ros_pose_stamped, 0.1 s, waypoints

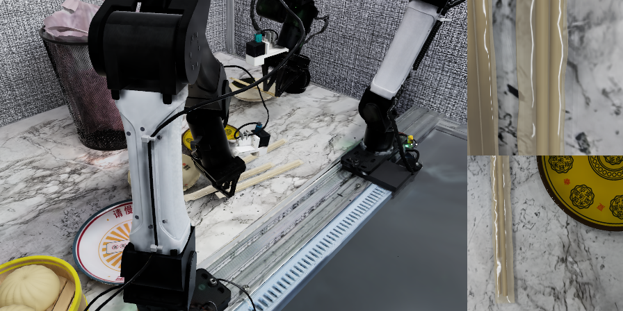R 232 -204 132, 6 41 -91, 99 -14 0, 34. L 150 33 14, -5 -24 -97, -98 21 0, 14. Camera -282 464 516, 57 -60 -57, -72 -69 0
right_pose: {position: {x: 0.2317, y: -0.2039, z: 0.1318}, orientation: {x: -0.737, y: -0.642, z: -0.161, w: 0.141}}
right_gripper: {position: 0.0336}
left_pose: {position: {x: 0.1501, y: 0.0332, z: 0.0140}, orientation: {x: 0.622, y: -0.773, z: 0.079, w: 0.096}}
left_gripper: {position: 0.0143}

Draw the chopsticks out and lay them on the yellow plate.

right_pose: {position: {x: 0.2322, y: -0.2039, z: 0.1313}, orientation: {x: -0.737, y: -0.641, z: -0.161, w: 0.142}}
right_gripper: {position: 0.0342}
left_pose: {position: {x: 0.1459, y: 0.0411, z: 0.0139}, orientation: {x: 0.624, y: -0.774, z: 0.059, w: 0.091}}
left_gripper: {position: 0.0076}
